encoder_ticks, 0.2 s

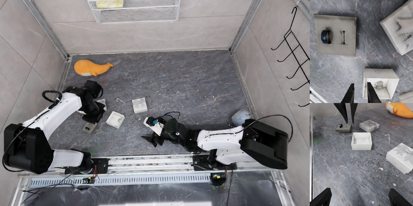R joints 65 73 15 32 0 1, 146 6 88, 38 81 -44, 90 -43 0, 83. L joints -14 79 52 -62 -1 -82, 215 252 77, 2 0 -100, 93 -38 1, 20. Camera -122 -36 829, 49 1 -87, -3 -100 -2
2789,2878,2219,2408,2048,2054,83,1885,2946,2639,1338,2041,1116,20

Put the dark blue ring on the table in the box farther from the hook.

2789,2878,2219,2408,2048,2054,85,2075,2898,2593,1321,2040,1367,20
